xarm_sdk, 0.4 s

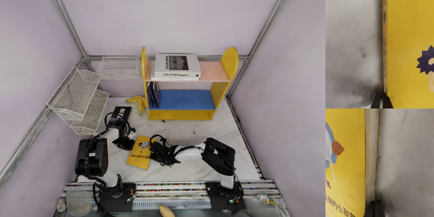R 193 109 13, 29 49 -82, -18 -82 -55, 0. L 246 259 14, 1 -27 -96, -32 -91 25, 0. Camera -117 50 893, 63 -1 -78, -1 -100 0
right.set_servo_cartesian([193.2, 109.4, 13.3, -146.2, -8.3, -18.0])
right.set_gripper_position(0)
left.set_servo_cartesian([245.9, 258.7, 14.0, 165.3, -5.6, -18.1])
left.set_gripper_position(0)

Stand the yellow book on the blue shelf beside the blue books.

right.set_servo_cartesian([193.9, 115.1, 13.9, -144.6, -8.3, -18.3])
left.set_servo_cartesian([216.9, 237.4, 52.1, 152.9, -0.6, -17.1])
left.set_gripper_position(136)
